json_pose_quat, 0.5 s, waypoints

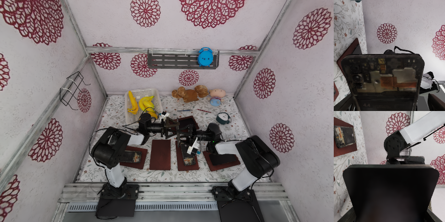R 256 -12 193, 2 100 -1, 3 1 100, 73. L 292 5 200, 0 -100 -2, 1 -2 100, 91. Camera -135 67 876, 64 -1 -77, 1 -100 2
{"right": {"position": [0.256, -0.012, 0.193], "rotation": [0.004, -0.021, -0.710, -0.704], "gripper": 0.073}, "left": {"position": [0.292, 0.005, 0.200], "rotation": [0.701, 0.713, 0.003, -0.004], "gripper": 0.091}}

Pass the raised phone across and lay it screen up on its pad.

{"right": {"position": [0.256, -0.012, 0.194], "rotation": [0.001, -0.019, -0.709, -0.705], "gripper": 0.032}, "left": {"position": [0.305, 0.039, 0.200], "rotation": [0.699, 0.715, 0.009, -0.009], "gripper": 0.092}}
